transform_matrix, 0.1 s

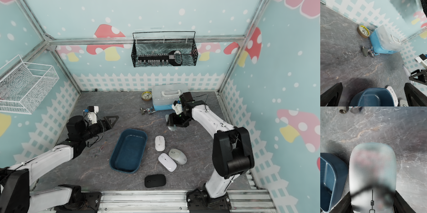R 358 -151 119, 17 45 -88, 16 -89 -42, 55. L 361 186 166, 75 -57 -32, -22 -68 70, 93. Camera -53 -78 797, 63 0 -78, 0 -100 0
right matrix: 0.973 0.160 0.167 0.358 0.070 -0.892 0.446 -0.151 0.220 -0.422 -0.880 0.119; gripper: 0.055
left matrix: 0.621 -0.221 0.752 0.361 0.452 -0.683 -0.574 0.186 0.641 0.696 -0.324 0.166; gripper: 0.093

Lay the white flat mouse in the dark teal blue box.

right matrix: 0.973 0.139 0.186 0.351 -0.021 -0.745 0.667 -0.114 0.231 -0.652 -0.722 0.168; gripper: 0.014
left matrix: 0.732 -0.221 0.644 0.359 0.464 -0.530 -0.710 0.156 0.498 0.819 -0.285 0.175
